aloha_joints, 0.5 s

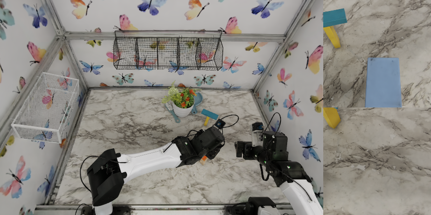R joints 0 44 38 -39 1 0, 247 -304 181, 71 0 -70, 0 -100 0, 88. L joints -66 103 84 -22 -17 -14, 248 -138 216, 57 -54 -62, -70 -71 -2, 54. Camera -101 85 885, 62 -2 -79, -1 -100 2
[-1.143, 1.806, 1.471, -0.377, -0.302, -0.241, 0.60, 0.008, 0.775, 0.665, -0.679, 0.018, -0.003, 0.99]

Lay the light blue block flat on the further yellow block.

[-1.177, 1.701, 1.655, -0.634, -0.318, -0.263, 1.00, 0.008, 0.775, 0.665, -0.679, 0.018, -0.003, 1.00]
